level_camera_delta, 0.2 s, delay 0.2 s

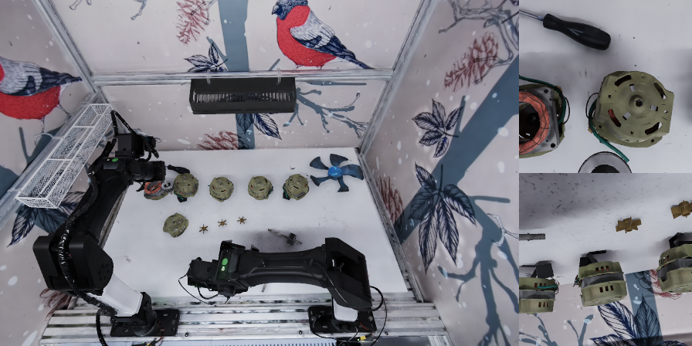R -65 718 301, 6 64 76, -97 -13 19, 64. L -361 651 545, 4 80 59, 100 -5 0, 8. Camera 880, -1 77 64, 100 1 0

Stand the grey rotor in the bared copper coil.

R500501500500500500501 L444480517515488500492
